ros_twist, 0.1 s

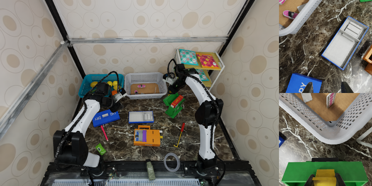R 473 -170 171, 24 24 -94, 70 -71 -1, 28. L 341 186 189, 37 -51 -78, -81 -59 1, 37. Camera -122 65 875, 64 0 -77, 0 -100 0

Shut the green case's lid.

right_twist: {linear: {x: -0.006, y: 0.001, z: 0.012}, angular: {x: 0.39, y: -0.36, z: 0.01}}
right_gripper: {position: 0.000}
left_twist: {linear: {x: 0.000, y: 0.000, z: 0.000}, angular: {x: 0.00, y: 0.00, z: 0.00}}
left_gripper: {position: 0.037}
